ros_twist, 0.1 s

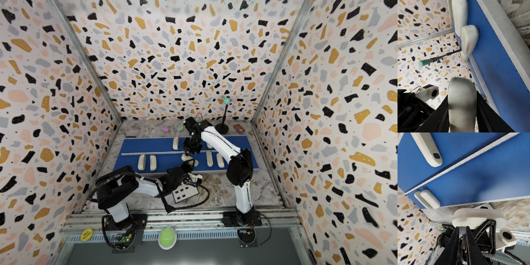R 306 -8 176, -4 37 -93, -36 -87 -33, 11. L 282 -35 117, 82 -52 -25, -5 36 -93, 36. Camera -139 -40 873, 66 -4 -75, -3 -100 3

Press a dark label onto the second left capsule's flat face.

right_twist: {linear: {x: 0.004, y: 0.003, z: -0.007}, angular: {x: 0.00, y: 0.00, z: 0.00}}
right_gripper: {position: 0.005}
left_twist: {linear: {x: 0.000, y: 0.000, z: 0.000}, angular: {x: 0.00, y: 0.00, z: 0.00}}
left_gripper: {position: 0.019}
